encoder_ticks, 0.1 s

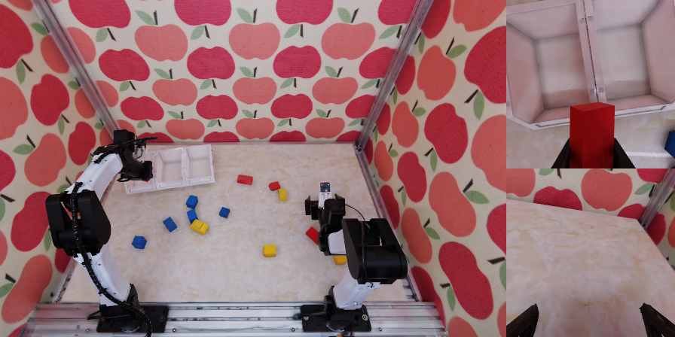R joints 0 94 19 53 7 -8, 387 -326 70, 93 -12 -36, -6 -98 18, 94. L joints 7 110 93 -48 2 6, 464 354 123, 41 2 -91, 1 -100 -2, 36. Camera -132 -66 873, 64 1 -77, 0 -100 -1
2044,3112,2269,2656,2123,1957,94,2127,3300,3111,1497,2066,2112,36

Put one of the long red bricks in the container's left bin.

2044,3112,2269,2656,2123,1957,94,2146,3383,3225,1453,2073,2106,20
